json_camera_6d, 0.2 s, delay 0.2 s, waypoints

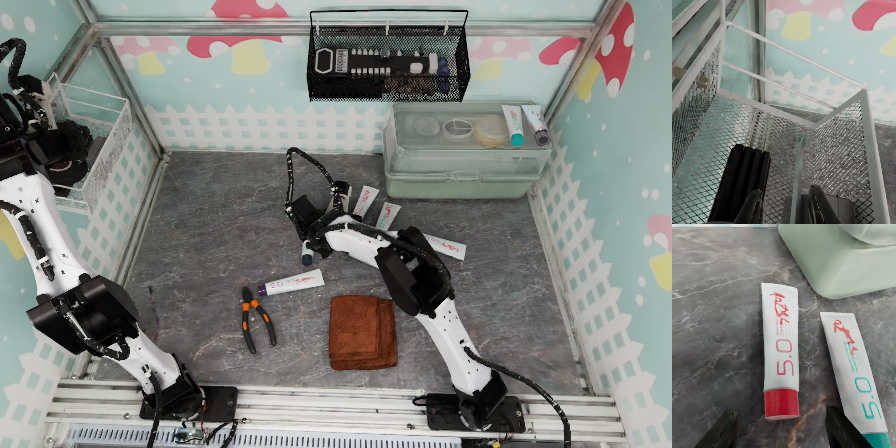R 35 -14 1105, 40 -26 88, 91 20 -36, 54. L -507 -176 807, -5 -42 91, 99 -16 -2, 23. Camera 970, 0 -56 -83
{"right": {"position": [0.035, -0.014, 1.105], "rotation": [0.076, -0.944, -0.320, 0.911, 0.196, -0.362], "gripper": 0.054}, "left": {"position": [-0.507, -0.176, 0.807], "rotation": [-0.156, -0.893, -0.421, 0.986, -0.162, -0.022], "gripper": 0.023}}

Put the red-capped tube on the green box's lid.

{"right": {"position": [0.041, -0.018, 1.115], "rotation": [0.071, -0.941, -0.330, 0.911, 0.196, -0.364], "gripper": 0.054}, "left": {"position": [-0.505, -0.176, 0.808], "rotation": [-0.163, -0.895, -0.415, 0.986, -0.165, -0.032], "gripper": 0.024}}
